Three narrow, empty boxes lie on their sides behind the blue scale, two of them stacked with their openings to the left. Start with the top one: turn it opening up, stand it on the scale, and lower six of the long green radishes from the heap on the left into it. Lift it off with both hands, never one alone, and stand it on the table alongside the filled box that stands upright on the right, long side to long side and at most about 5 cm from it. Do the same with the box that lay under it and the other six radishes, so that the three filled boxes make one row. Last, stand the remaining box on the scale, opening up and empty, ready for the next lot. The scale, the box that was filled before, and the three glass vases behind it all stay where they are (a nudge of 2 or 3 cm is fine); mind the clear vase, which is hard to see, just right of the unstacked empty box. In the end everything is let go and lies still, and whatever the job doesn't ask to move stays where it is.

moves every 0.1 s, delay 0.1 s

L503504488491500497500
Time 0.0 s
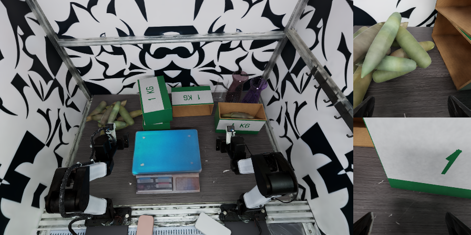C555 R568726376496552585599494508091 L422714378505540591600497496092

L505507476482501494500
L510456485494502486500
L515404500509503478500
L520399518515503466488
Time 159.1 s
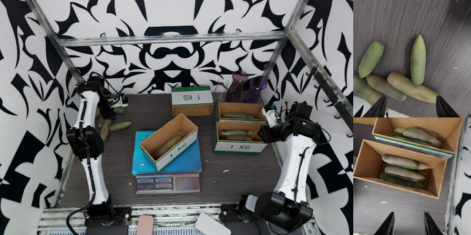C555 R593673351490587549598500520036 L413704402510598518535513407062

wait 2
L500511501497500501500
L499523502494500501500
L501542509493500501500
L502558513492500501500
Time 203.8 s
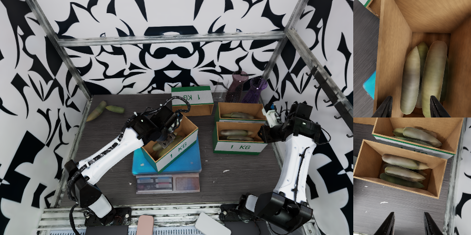C555 R593673351490587549598500520036 L490675355519588544571519432046

L447473521500500501506
L418508525495496507508
L413513526496496507505
L421504523499499503507
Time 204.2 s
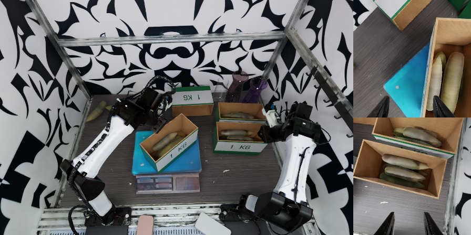C555 R593673351490587549598500520036 L476669367517587545576518437055

L427498525503500501505
L430497528505501500506
L431500530505501500500
L434503530505502500505
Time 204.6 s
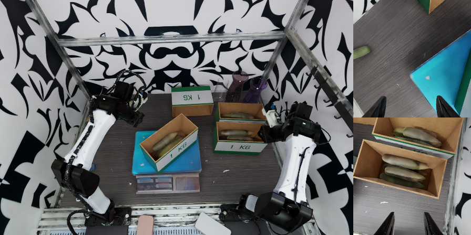C555 R593673351490587549598500520036 L450675377512589543581517444063

L435508533505503500500
L437516534503504501500
L437520534502505501500
L438519533503505501500
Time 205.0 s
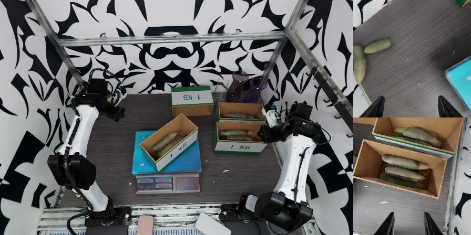C555 R593673351490587549598500520036 L425682388510589545584517449067

L439513534505506500500
L440509535507506500500
L441509535507507500500
L441513533506506500500
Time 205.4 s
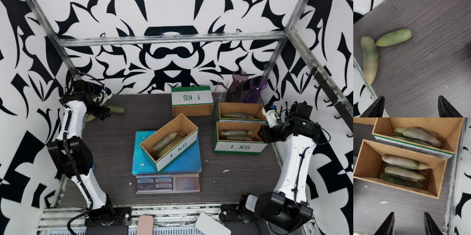C555 R593673351490587549598500520036 L403694399510590543585515450067

L442515531505506499500
L447512528505505500500
L453507526505504500500
L469498518505504500500
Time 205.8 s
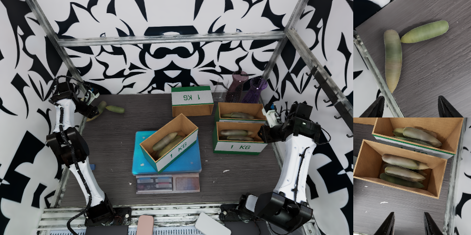C555 R593673351490587549598500520036 L381705410510588546585516451067

L482492511504504500500
L496487501502504499500
L502485498501504499500
L505485495500503499500
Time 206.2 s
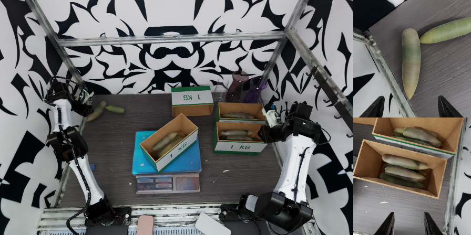C555 R593673351490587549598500520036 L373708416510586550585519451067

L504487494500503499500
L504488493
L504488494
L503488495
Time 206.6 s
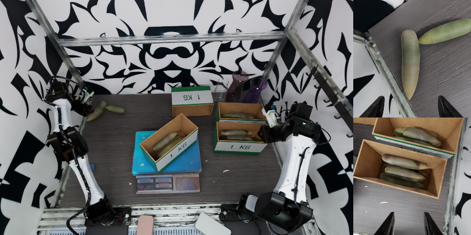C555 R593673351490587549598500520036 L373707415511586549585518450067

L502489496
L501494497
L500496498
L500495499
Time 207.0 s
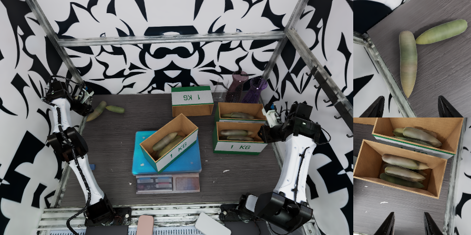C555 R593673351490587549598500520036 L374705414512586549584517448067

L500495500
L500495500
L500495500
L500495500
L500495500
L500495500
L500496500
L500497500
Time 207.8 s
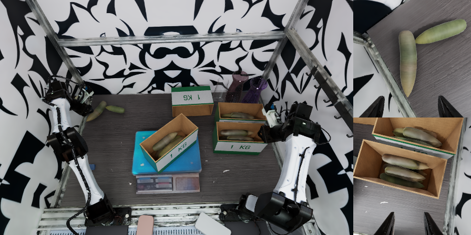C555 R593673351490587549598500520036 L374705414512586549584517448067

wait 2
L499502501
L499502501
L499501501
hold
L494509509503499502500
L489517517505499503500
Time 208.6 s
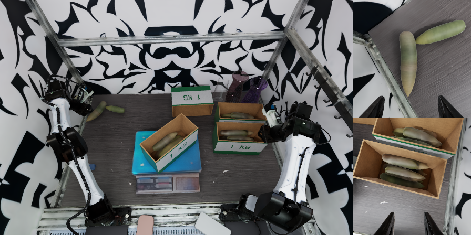C555 R593673351490587549598500520036 L374704414512586550584518448067

L489539519503498502500
L489555519500498501505
L494567519497498499505
L499571521495498498500
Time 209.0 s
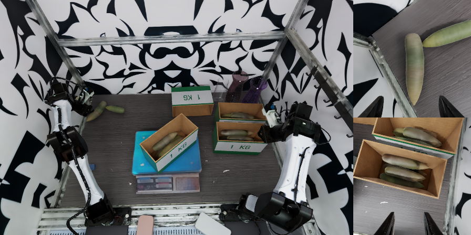C555 R593673351490587549598500520036 L372710418510584553583522449070

L503565519495498498500
L504552519497498499500
L505535519
L505526520
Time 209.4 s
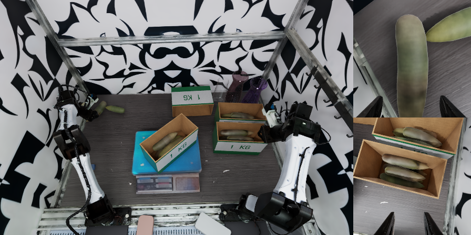C555 R593673351490587549598500520036 L371728422512586549585517450071

L503520514
L501520508
L500519504497499501500
L500519503497499501500
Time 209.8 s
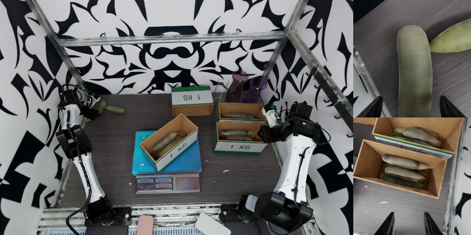C555 R593673351490587549598500520036 L372729425512585552584519450071

L501519502497499501500
L502521499496499500500
L502519499496499500500
L502514500497499500500
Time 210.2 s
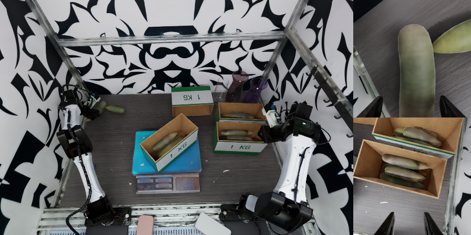C555 R593673351490587549598500520036 L372730426511585552584519450071

L501505501
L500496501
L500497500
hold
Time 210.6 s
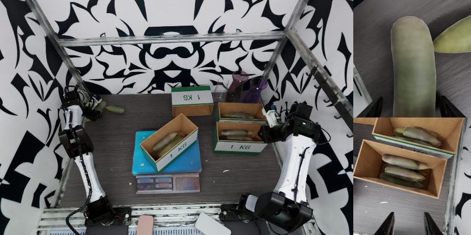C555 R593673351490587549598500520036 L372734426511586550585518450071

L500498499
hold
hold
hold
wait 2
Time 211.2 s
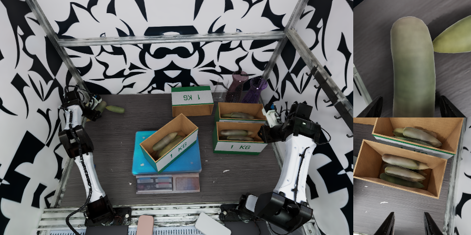C555 R593673351490587549598500520036 L372734426511586549585518450071

L500503502500501500487
L500507504500501500487
L500507504500500500460
L502510500499500500460
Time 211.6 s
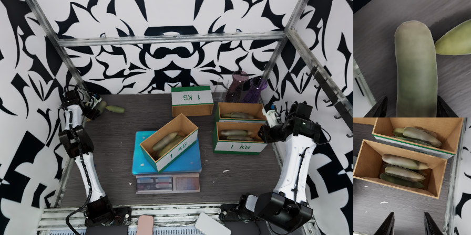C555 R593673351490587549598500520036 L372734427510586550585519450052

L500509500500500500460
L500509500500500500460
L501509500499500500460
L501509500
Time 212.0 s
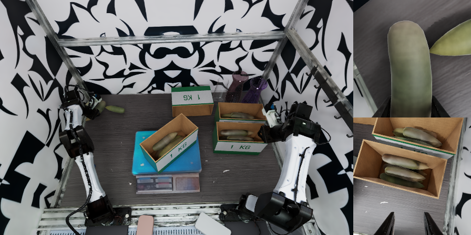C555 R593673351490587549598500520036 L372734427511586550585519450046

L500509500
L500509500
L500508500
L500495502502500500490
L500482504504501501490
L503459496505500500490
L507437488506500500490
L524420479505501498490
L539405476506502496490
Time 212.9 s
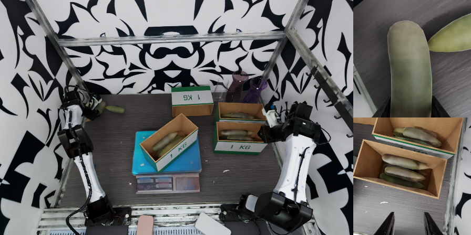C555 R593673351490587549598500520036 L373733425511586549585518450046

L556402471507504495490
L569408465507505494490
L575420459505506492490
L574428458504505491490
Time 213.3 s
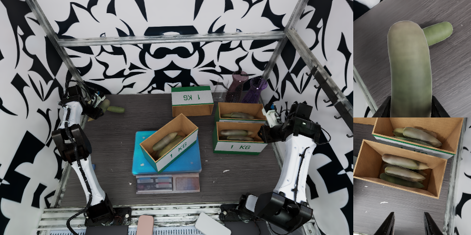C555 R593673351490587549598500520036 L390714412516587546584512448046

L570431458503505490490
L569433455502506490490
L570433453501507490490
L571434451501508489490
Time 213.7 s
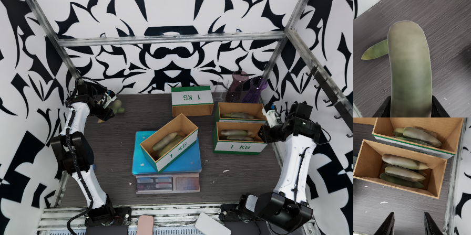C555 R593673351490587549598500520036 L412700400523587543582506443046

L572436449500508489490
L571438447499509489490
L570440446498509489490
L569441445497510489490
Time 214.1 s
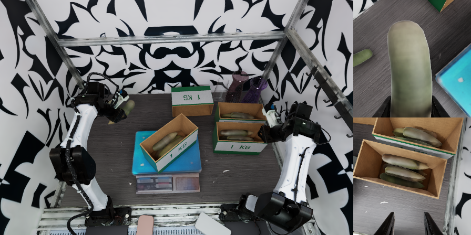C555 R593673351490587549598500520036 L435686387533586539576500435045

L567439447497510489490
L565434450499509489490
L564434453501506490490
L563437454501504492490
